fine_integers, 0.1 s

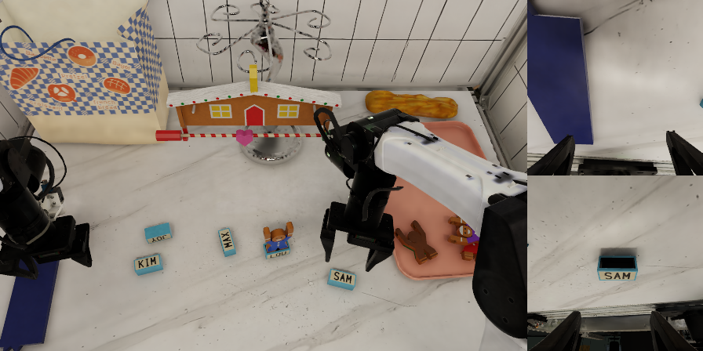R 252 -149 83, -40 11 -91, -27 -96 0, 65. L 248 349 67, -19 -5 -98, 21 -98 1, 84. Camera 4 5 714, 56 -1 -83, -1 -100 1
25226,-14949,8291,-29872,4067,6535,6536,24771,34944,6707,30797,3177,-2974,8429

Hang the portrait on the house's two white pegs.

25213,-14987,8292,-29892,4043,6540,6670,24812,38388,6560,31173,2432,-1309,8762
